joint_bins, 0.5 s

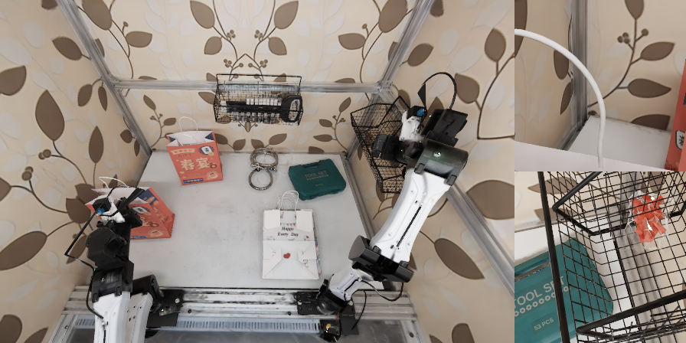R joints -31 97 139 -82 -17 -9, 346 -456 443, 78 -13 -61, -21 -98 -6, 89. L joints 16 18 25 -10 -1 -2, 236 376 295, 95 30 -1, 30 -95 3, 3. Camera -118 -60 891, 63 0 -77, 1 -100 0

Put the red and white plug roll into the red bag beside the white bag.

123 135 137 128 129 123 245 128 128 128 128 129 127 1
